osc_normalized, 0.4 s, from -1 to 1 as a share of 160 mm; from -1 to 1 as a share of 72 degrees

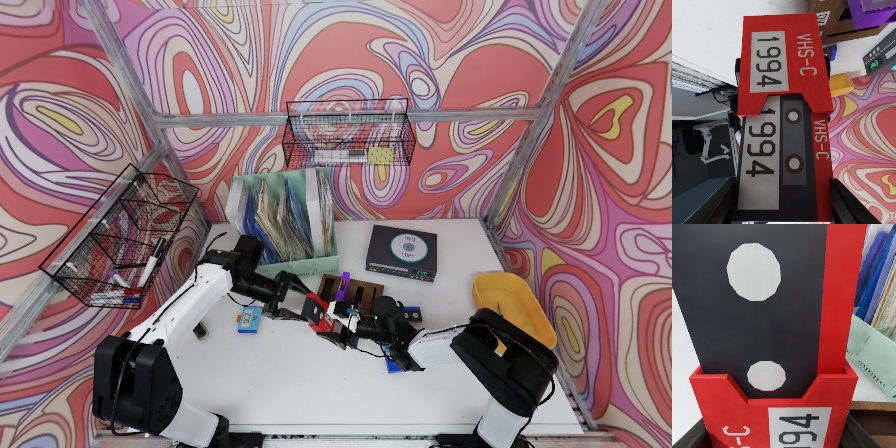R 263 58 119, 28 93 -23, 96 -25 13, 65. L 258 103 212, -10 -85 -52, 95 -24 20, 59. Camera -89 3 843, 70 3 -71, 1 -100 -3

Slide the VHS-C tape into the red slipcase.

[0.000, -0.001, -0.001, 0.000, 0.000, 0.000, 0.46, 0.000, 0.000, 0.000, 0.000, 0.000, 0.000, 0.59]
